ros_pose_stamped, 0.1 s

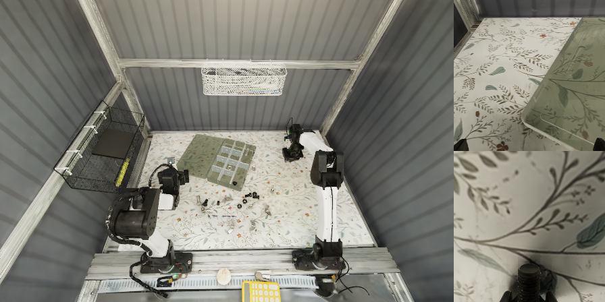R 504 -299 14, 12 1 -99, 6 -100 0, 25. L 399 327 81, 89 19 -42, 16 -98 -9, 94. Camera -129 71 877, 63 -1 -77, -2 -100 0
right_pose: {position: {x: 0.5045, y: -0.2994, z: 0.0142}, orientation: {x: -0.998, y: -0.032, z: -0.061, w: 0.002}}
right_gripper: {position: 0.0245}
left_pose: {position: {x: 0.3988, y: 0.3266, z: 0.0807}, orientation: {x: -0.840, y: -0.045, z: -0.534, w: 0.082}}
left_gripper: {position: 0.0940}

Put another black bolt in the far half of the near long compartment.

right_pose: {position: {x: 0.5045, y: -0.2982, z: 0.0194}, orientation: {x: -0.998, y: -0.032, z: -0.061, w: 0.003}}
right_gripper: {position: 0.0166}
left_pose: {position: {x: 0.3988, y: 0.3267, z: 0.0808}, orientation: {x: -0.840, y: -0.046, z: -0.535, w: 0.082}}
